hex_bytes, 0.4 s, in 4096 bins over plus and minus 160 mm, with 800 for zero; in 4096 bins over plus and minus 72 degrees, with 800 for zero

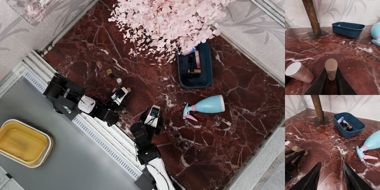R 61 1208 109, 28 54 79, 94 -1 -33, 56. L -60 1289 221, 70 28 66, 69 1 -73, 19. Camera 1336, 1 99 16, 100 -1 0

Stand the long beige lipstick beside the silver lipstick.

8008008008008008006618068028027FC8017F7FFF
